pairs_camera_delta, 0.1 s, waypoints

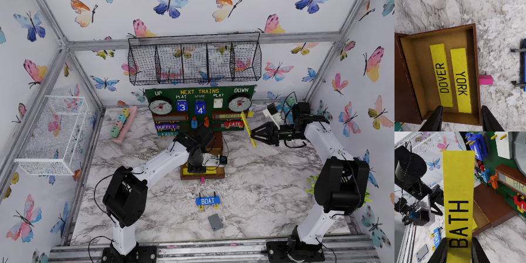R 220 10 856, -94 7 35, 28 -45 85, 29. L 16 141 920, 21 40 89, -7 92 -40, 44. Camera 945, -2 -57 -82

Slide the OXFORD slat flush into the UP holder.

R: position x=+0 y=+0 z=+0 rotation rx=+0.4 ry=-0.2 rz=+0.0 grip=-11 | L: position x=+2 y=-19 z=-7 rotation rx=+9.0 ry=+8.7 rz=-0.3 grip=+1
